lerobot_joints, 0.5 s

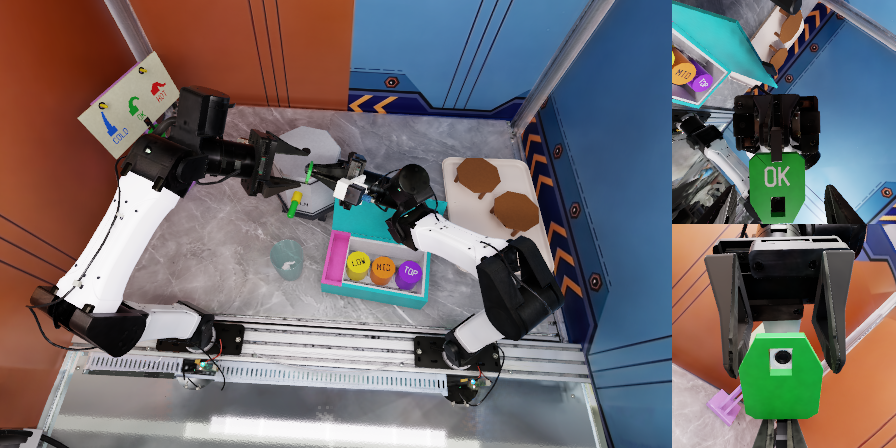R joints 36 91 51 59 -45 -33, 275 47 338, 11 97 24, 66 -25 71, 6. L joints -22 76 91 -57 45 -93, 249 75 373, 23 -85 -47, 65 -22 73, 56. Camera -141 -9 913, 46 1 -89, 6 -100 2
{"right_j1.pos": 36.1, "right_j2.pos": 91.0, "right_j3.pos": 51.0, "right_j4.pos": 58.6, "right_j5.pos": -45.3, "right_j6.pos": -32.8, "right_grip.pos": 7, "left_j1.pos": -22.4, "left_j2.pos": 75.6, "left_j3.pos": 91.1, "left_j4.pos": -56.7, "left_j5.pos": 45.2, "left_j6.pos": -93.3, "left_grip.pos": 61}

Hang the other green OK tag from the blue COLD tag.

{"right_j1.pos": 36.1, "right_j2.pos": 91.0, "right_j3.pos": 51.0, "right_j4.pos": 58.2, "right_j5.pos": -45.3, "right_j6.pos": -32.8, "right_grip.pos": 1, "left_j1.pos": -25.2, "left_j2.pos": 74.7, "left_j3.pos": 87.5, "left_j4.pos": -51.5, "left_j5.pos": 43.0, "left_j6.pos": -96.7, "left_grip.pos": 62}
